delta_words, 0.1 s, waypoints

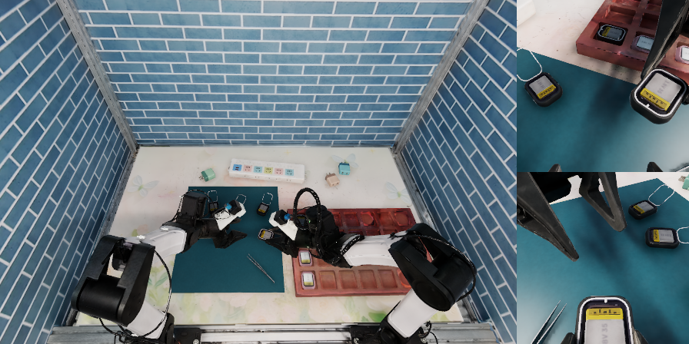R 54 799 399, -85 45 27, 33 4 94, 36. L -47 795 425, 80 53 30, 37 -4 -93, 55. Camera 881, 1 77 64, 100 -2 0

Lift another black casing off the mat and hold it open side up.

R right 53 up 12 away 22 tipaway 1 cw 24 close 7 L right 30 down 2 away 49 tipaway 2 ccw 26 open 1
